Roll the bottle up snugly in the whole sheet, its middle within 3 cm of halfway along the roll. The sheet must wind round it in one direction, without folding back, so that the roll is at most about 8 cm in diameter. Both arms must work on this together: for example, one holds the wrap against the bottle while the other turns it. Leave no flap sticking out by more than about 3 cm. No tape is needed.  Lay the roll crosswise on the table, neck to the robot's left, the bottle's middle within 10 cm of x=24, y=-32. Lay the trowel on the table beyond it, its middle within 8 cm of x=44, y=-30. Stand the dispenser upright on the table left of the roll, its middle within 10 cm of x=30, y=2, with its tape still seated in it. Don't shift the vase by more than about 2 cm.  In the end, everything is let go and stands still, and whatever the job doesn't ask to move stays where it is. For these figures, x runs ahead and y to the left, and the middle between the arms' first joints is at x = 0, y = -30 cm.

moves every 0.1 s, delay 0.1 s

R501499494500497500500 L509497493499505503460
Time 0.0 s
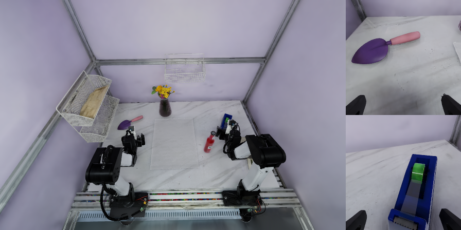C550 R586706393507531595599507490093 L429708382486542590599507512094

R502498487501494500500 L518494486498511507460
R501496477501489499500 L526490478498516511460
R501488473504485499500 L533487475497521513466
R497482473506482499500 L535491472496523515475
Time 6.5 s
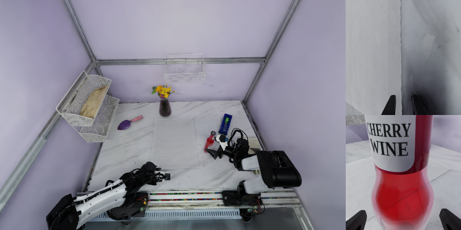C550 R551700359420522555557500583093 L475720325544575550501555417021

R501503500 L495508495497501502500
R500502499 L495508495497501502500
R500501498 L495507494497501503500
R500502498 L495507495497500503500
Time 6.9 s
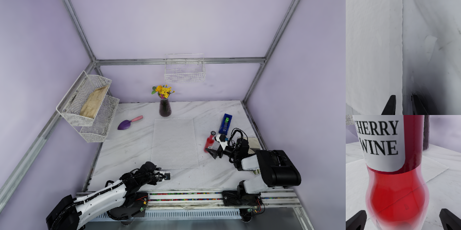C550 R552700360420522556558501582093 L475720325545574550502555417021

R500501498 L495507495497500503500
L495507495498500503500
L496506496498500503500
L496506496498500503500
L496506496498500503500
L496506497498500503500
L496506497498500503500
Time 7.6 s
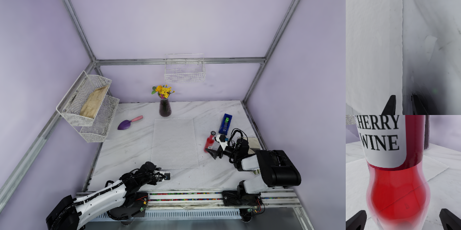C550 R552700359420523556558501582093 L475720325546574550502555417021

L496506497498500503500
L496505497498500503500
L496505497498500503500
L496505497498500503500
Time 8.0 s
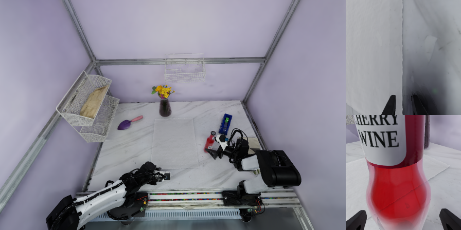C550 R552700359420523556558502582093 L475720325546574550502555417021

L496505497498500503500
L496505497498500503500
L496505497498500503500
R499500498500500500460 L496505497498500503500
R498500497500500500460 L496505497498500503500
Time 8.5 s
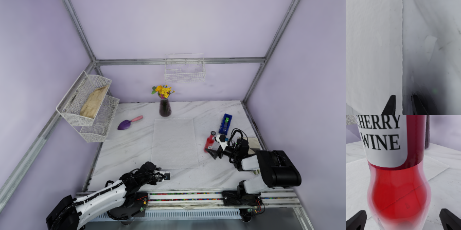C550 R552700359420523556558502582085 L475720325546574550502555417021

R498500498500500500460 L496505497498500503500
R498500499500500500460 L496505497498500503500
R499500500500500500460 L496504497498500503500
R499500500500500500460 L496504497498500503500
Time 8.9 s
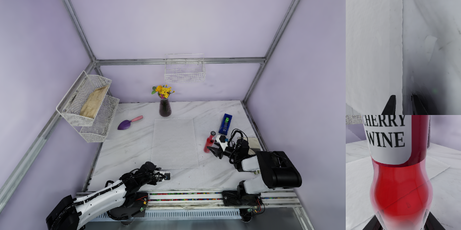C550 R552700358420523556558502582049 L475720325546574550502555417021

R498490500500499495460 L496504497498500503500
R497481500499498491490 L496504497498500503500
R494476501498497484490 L495504497498500503500
R491472506500496479490 L496503497498500503500
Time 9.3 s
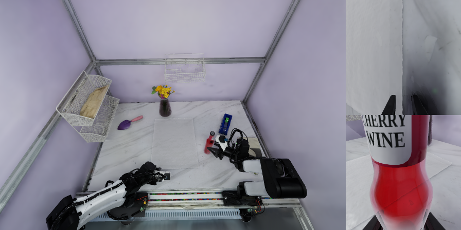C550 R551699356421529554557502582049 L475720325546574550502555417021

R487475508501495475490 L496503497498500503500
R484481506500495474490 L496503497498500502500
R481486505500496473490 L495503497498500503500
R479486506501496473490 L496503497498500503500
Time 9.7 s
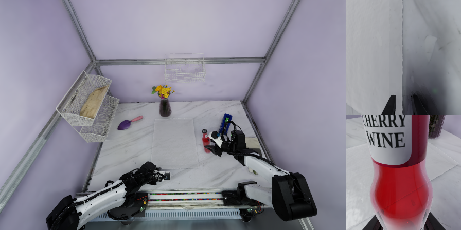C550 R546695356427550546551494586049 L475720325545574550502555417021

R475484511504497474490 L496503496498500502500
R473484515505497475490 L496502497
R470486518506498476490 L496502497
R468487519506498477490 L497502497
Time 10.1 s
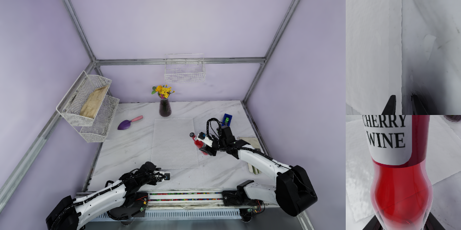C550 R537697353441573536540487591049 L475720325545574549501555416021

R466488520507499477490 L498502498
R464489521507499478490 L497502498
R463492521507500478490 L498502498
R463494521506500479490 L498502498
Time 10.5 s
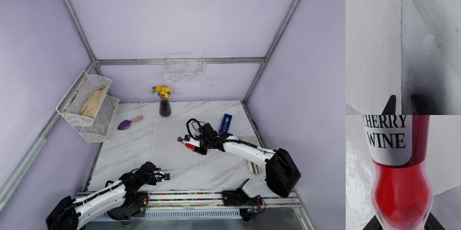C550 R526700353461587529527480594049 L475720325545575549501554416021

R464498520506501479490 L498501499
R466500518505501479490 L498501499
R469503516505500478490 L498501499
R472506514504500477490 L499501498
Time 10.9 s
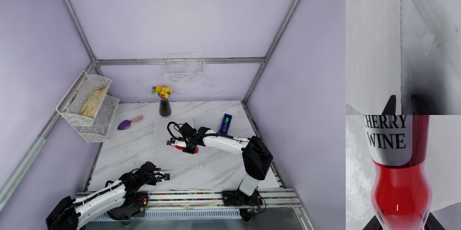C550 R513704355482595526515477596049 L475720325545575549501554416021

R477509513504500476490 L499501498
R483511511504500476490 L499501499
R493505510504501482490 L498501499
R500504508504501483490 L498501499
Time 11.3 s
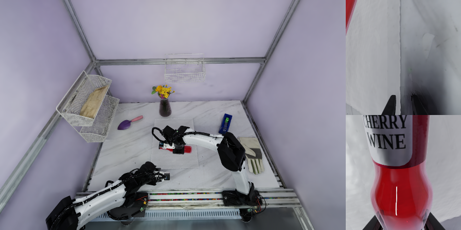C550 R503711356503597524505476597049 L475720325545575549501554416021

R500505508503501485490 L498501499
R498508509503500484490
R500507507503500486490
R501507506503500491490
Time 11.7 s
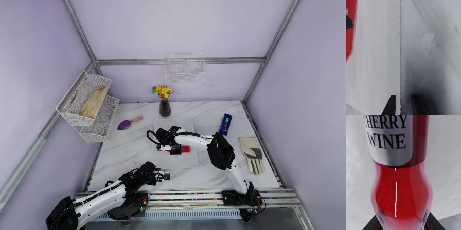C550 R502714357517596524500476597049 L474720325545575549501554416021

R502507506503501495490
R501509506503502497490
R500511507503502497490
R500514506503502497490 L499500499
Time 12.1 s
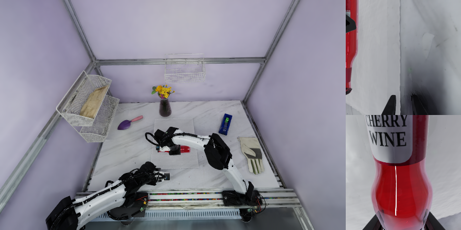C550 R502715357520595524498475597049 L474720325545575549501554416021

R500516506503502497490
R500516506502502497490
R501515506502502497490
R501515505502502497490
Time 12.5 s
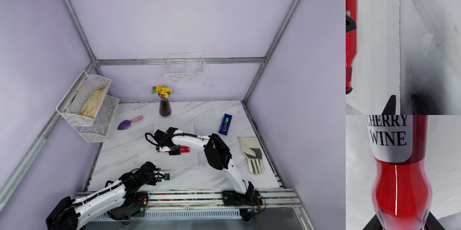C550 R502715357520595525498475597049 L474720324544575549501554416021

R501515505502502497490
R501515505502502497490
R501515505502502497490
R501515505501501497490
R501515504
R501515503
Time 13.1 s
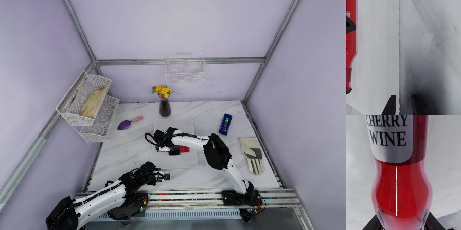C550 R501715358521594526499473596049 L474720324544575549501554416021

R501515502
R501515501
R501515501
R501515501
R501515501
R501515501
R501515501
R501515501
R501507501499500498530 L499500500
R501500501499500498530 L499500501
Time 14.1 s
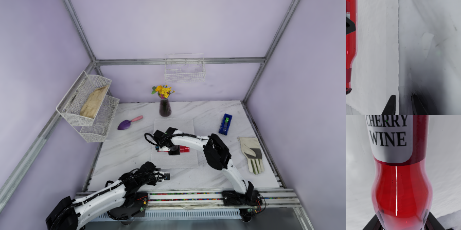C550 R501715358521594527499473596050 L474720324544575549501554416021

R501500501499500498526 L499500503
R503493500 L499500504
R501480496 L498500505
R499470492 L498500506
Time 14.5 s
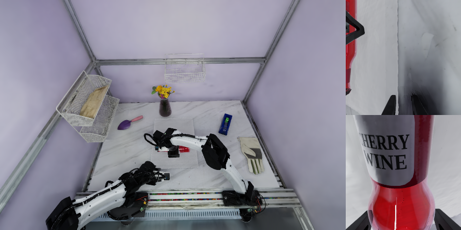C550 R500717358521594527499473596077 L474720325545576548500553415021

R498457488 L498500507
R501452484499500498500 L498500507
R505457481498499497500 L498500507
R525469482498497502500 L498500508
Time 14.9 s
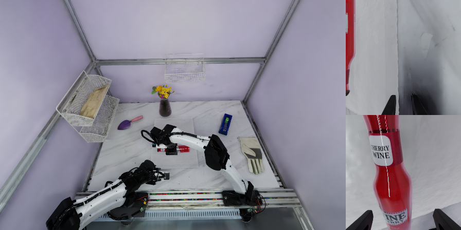C550 R496707358518594529500471596077 L474720325546576546499552414021

R541475485499496509500 L497500509503498501500
R541477488500495511500 L497500510503498501500
R531471500503494520500 L497500510503498501500
R524476505505492524500 L497500511503498501500
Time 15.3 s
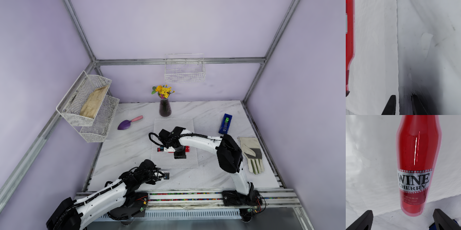C550 R509704351516595526499474596077 L474720325546577545499551414021

R524486501503491520500 L497500511503498501500
R524486501504490521500 L497499511503497501500
R522485502505489523500 L497499511503497501500
R521486500504490521500 L497499511504497501500
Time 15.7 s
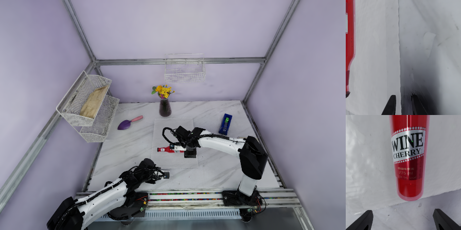C550 R521703351498596529501471596077 L474720326546577544499551414021

R523483501505489522500 L497499512504497501500
R522483501506488523500 L497498512504497501500
R522487498505489520500 L497498512504497501500
R520486497505488519500 L497498512504497501500
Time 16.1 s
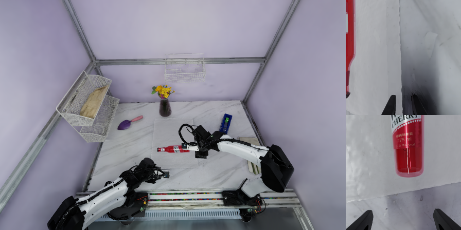C550 R533703351479593531503469595077 L474720326546577544498550414021

R514486498505488518500 L496498512504497501500
R515488496504488517500 L497498512504497501500
R511487495504489515500 L497498512505497501500
R505488495504489512500 L496497513505497501500
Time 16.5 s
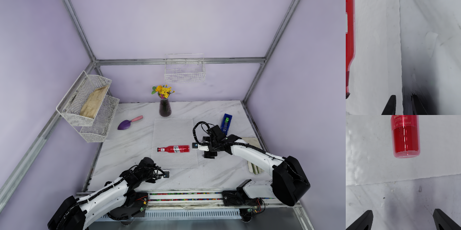C550 R542702351465588532504467594077 L474720326547577543498550413021

R502488494504490510500 L496497513505496501500
R502490494503491509500 L496497513505496501500
R504490494503493508500 L496497513505496502500
R504490495503494508500 L496497513505496502500
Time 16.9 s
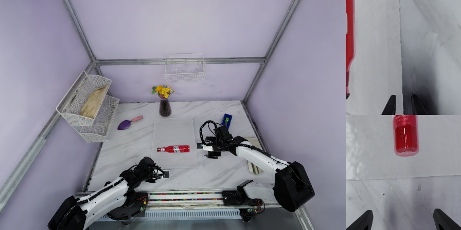C550 R545701351457585531502466594077 L474720326547577543498550413021

R504491494503494508500 L496497514505496501500
R504491494503494508500 L496497514505496501500
R503491494502494507500 L496497513505496501500
R500491495502494505500 L496497513506496501500
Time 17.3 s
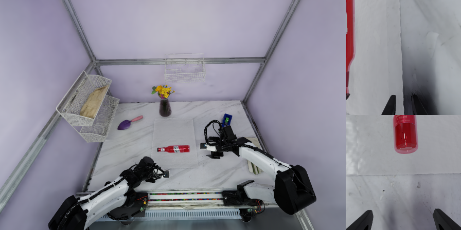C550 R547701351452582531502466594077 L474720327547577542498549413021

R497491495502495504500 L496497513506496501500
R496492494502495503500 L496497513506496501500
R497492494502496503500 L496497513506496501500
R497492495502496503500 L496497513506496501500
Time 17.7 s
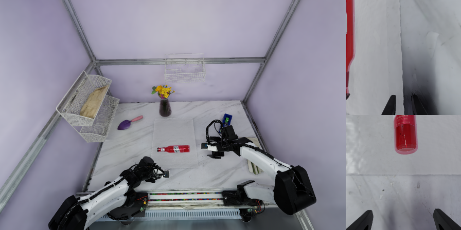C550 R548701351450581531501465594077 L474720327547577542497549413021

R498492495502497503500 L496497513506496501500
R498494495501498502500 L496497513506496501500
R500497496 L496497513506496501500
R500501496 L496497513506496501500
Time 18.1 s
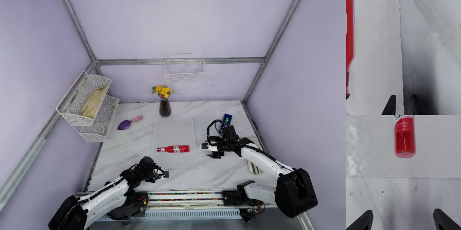C550 R547699350447579532500463593077 L474720327547577542497549413021

R501502497 L496497513506496501500
R501501499 L496497513505496501500
L496497513505495501500
L496497513506495501500
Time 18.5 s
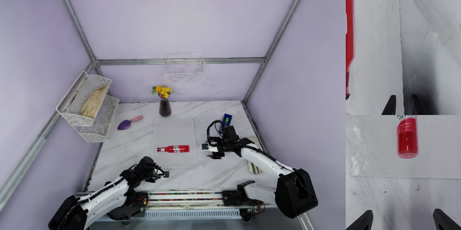C550 R547699349447579530499464593077 L474720327547577542497549413021

L496497513506495501500
L496497513506496501500
L496497509506496501500
L496497505506495501500
L495497503506495501500
L495497503505495502500
L496498505503495501500
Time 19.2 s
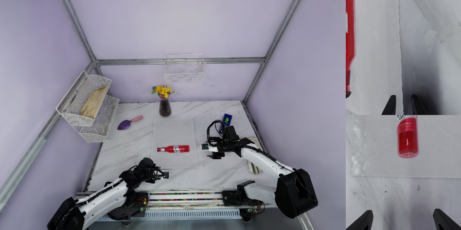C550 R547699349447579530499464593077 L474720326546577545497552414021

L498498508502496500500
L498498510502496499500
L499497511502497499500
L499497513503497500500
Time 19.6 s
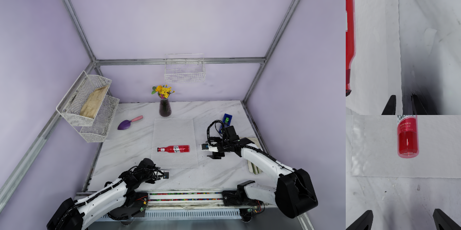C550 R547699349447579530499464593077 L473720326545577545498551414021

L499497515503497500500
L499497516504497500500
L499497517505498500500
L499497517505498500500
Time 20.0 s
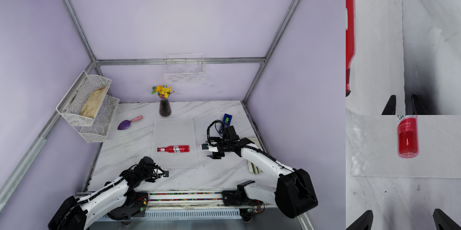C550 R547699349447579530499464593077 L473720327545578544498550413021

L499497517505498500500
L499496517505498500500
L499496517505498500500
L499496515505498500500
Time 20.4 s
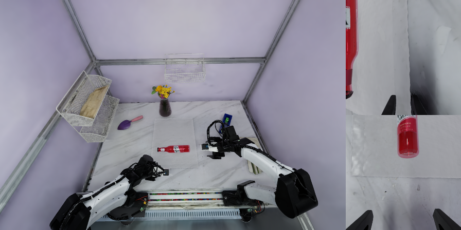C550 R547699349447579530499464593077 L473720329545578544498550413021

L499496514505498500500
L499496513505498500500
L499496512505497500500
L499496512505497500500
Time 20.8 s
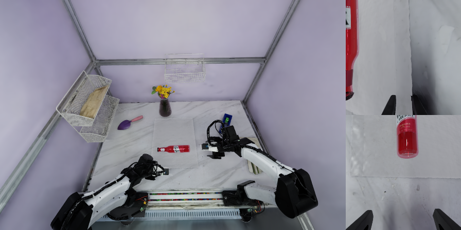C550 R547699349447579530499464593077 L473720330546578543498549413021

L499496512505497500500
L499496512505497500500
L499496512505497500500
L499496512506497500500
L499496512505497500500
L499496512505497500500
L499496512505497500500
L499496512505497500500
L499495512505497500500
L499494512505497500500
L499493512505497500500
L499493512505497500500
L499493512505497500500
L499493512505497500500
L499493512506497500500
L499493512505497500500
L499493512505497500500
L499493512505497500500
L499493512505497500500
L499493512505497500500
L499493512505497500500
L499493512505497500500
L499493512505497500500
L499493512505497500500
L499493512505497500500
L499492512507497500500
L499490512508497500500
L499489512510497500500
L499488512511497500500
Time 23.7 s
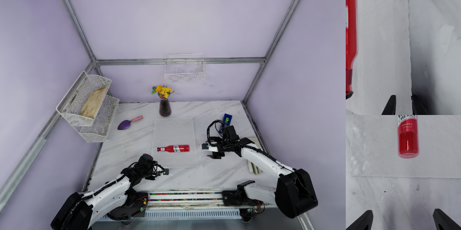C550 R547699349447579530499464593077 L473720330545578544498550413021

L501488512510497499500
L502489513508498499500
L503490513506498498500
L504492514504498498500
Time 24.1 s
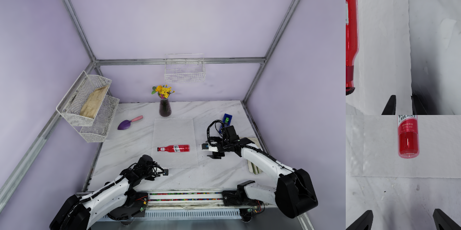C550 R547699349447579530499464593077 L472720330543578546498552414021

L504493513503499498500
L504495514502499497500
L504494512503499497500
L504494511504499497500
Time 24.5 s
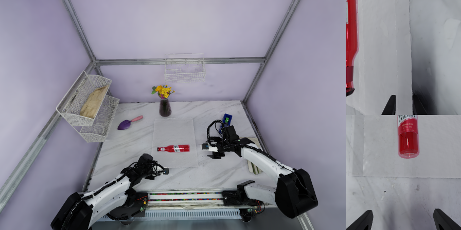C550 R547699349447579530499464593077 L472720331543579544498550413021

L504494509505499498500
L504494509505499498500
L504494509505499498500
L504494509505499498500
L504494509505499498500
L504494509505499498500
L504494509505499498500
L504494509505499498500
L504494509505499498500
L503494509505499498500
L503494509505499498500
L502496506505499498480
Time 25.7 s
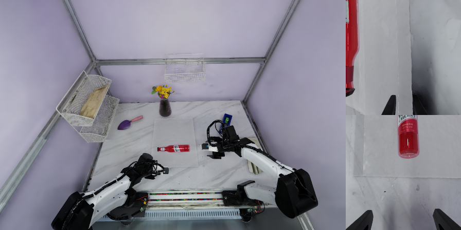C550 R547699349447579530499464593077 L472720331543579544499550413021

L501499503505499498480
L501500499503500499493
L500506491497503501500
L499498486489504502500
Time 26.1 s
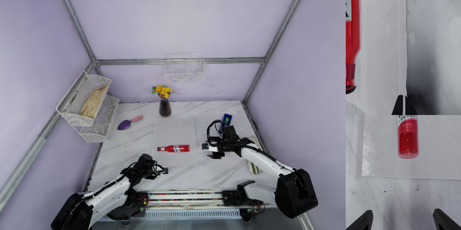C550 R547699349447579530499464593077 L472720331543577547500552414004

L498490482481506502500
L501478489477506500497
L505466501478506498497
L510465509486506496498
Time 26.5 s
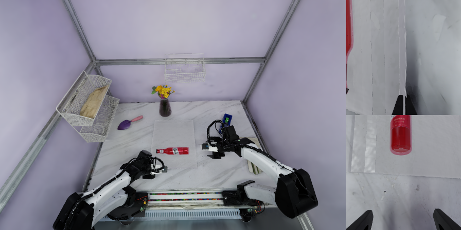C550 R547699349447579530499464593077 L469719327539587529498532405004

L514461523491505493498
L515460533492504492498
L516462535497504491498
L516465542498502491498
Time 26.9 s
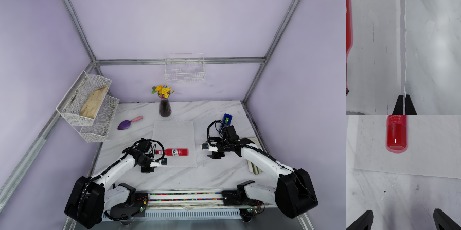C550 R547699349447579530499464593077 L468713329536593505498507400003

L515467548498501491498
L516469554494500491498
L515474555492499491498
L514480550491499491498
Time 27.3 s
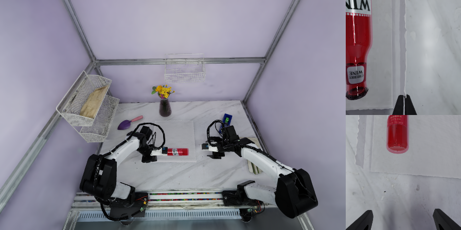C550 R547699349447579530499464593077 L469708338536593489498489401003

L513484544489499491498
L513487541488499491498
L512489539487498491498
L512491536487498491498
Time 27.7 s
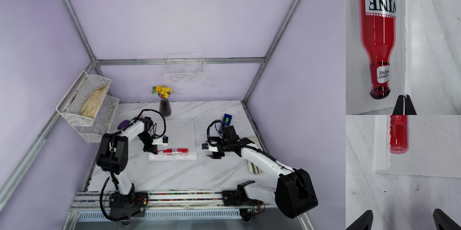C550 R547699349447579530499464593077 L469707347536588469500467406003

L512493534487497492498
L512493528494497492498
L512496529501497492498
L511498530507497492498
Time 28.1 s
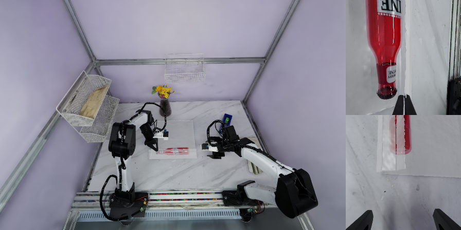C550 R547699349447579530499464593077 L470707351536579451500447415003

L512500533508497492498
L512502534509496492498
L512503536511496493498
L512504538512496493498
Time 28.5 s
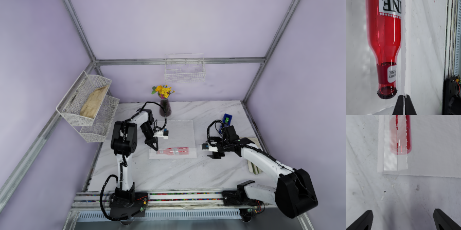C550 R547699349447579530499464593077 L470707352536576446501442419003

L512506540513496493498
L512507539513496493498
L511507536514496493498
L511507535515497493498
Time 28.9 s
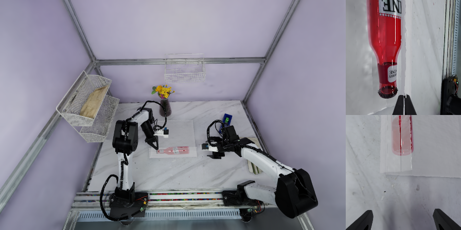C550 R547699349447579530499464593077 L470706353537574444501440420003

L511507535516497493498
L511507535516497493498
L511507535516497493498
L511508533515497493498
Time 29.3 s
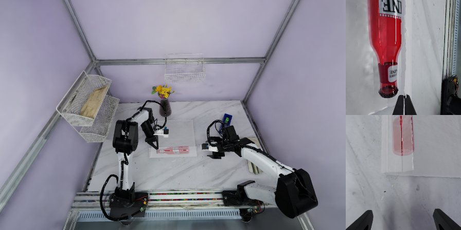C550 R547699349447579530499464593077 L470706354537575445501440420003

L510509528513498494499
L509509522511499495499
L506509519510499497499
L503508515509500498500
